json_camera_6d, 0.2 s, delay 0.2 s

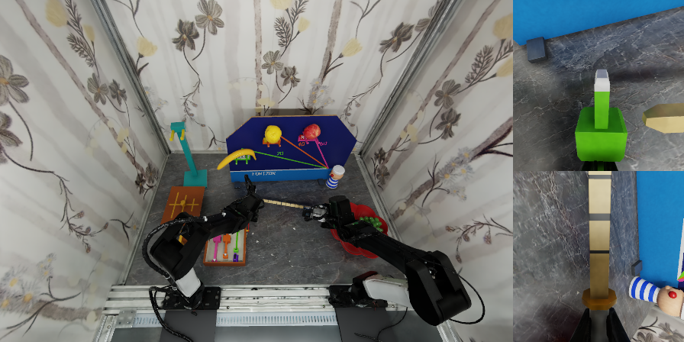R 290 174 923, -11 -11 99, 14 -99 -9, 14. L -30 170 955, 12 -3 99, 97 20 -11, 7. Camera 912, 1 -63 -78
{"right": {"position": [0.290, 0.174, 0.923], "rotation": [-0.984, -0.129, -0.124, 0.141, -0.986, -0.090], "gripper": 0.014}, "left": {"position": [-0.030, 0.170, 0.955], "rotation": [0.200, -0.978, -0.054, 0.973, 0.205, -0.111], "gripper": 0.007}}

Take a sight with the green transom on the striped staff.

{"right": {"position": [0.290, 0.173, 0.923], "rotation": [-0.984, -0.128, -0.124, 0.139, -0.986, -0.090], "gripper": 0.000}, "left": {"position": [-0.028, 0.152, 0.952], "rotation": [0.160, -0.982, -0.104, 0.980, 0.171, -0.105], "gripper": 0.000}}
